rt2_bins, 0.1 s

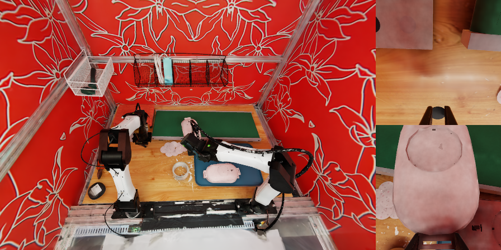R 285 -5 151, 69 9 -72, 14 -99 1, 37. L 349 290 49, -1 0 -100, 3 -100 0, 16. Camera -150 61 856, 63 -4 -78, -3 -100 2

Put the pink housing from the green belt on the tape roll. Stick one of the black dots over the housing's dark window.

0 121 131 128 128 128 129 187 126 127 129 128 128 128 224
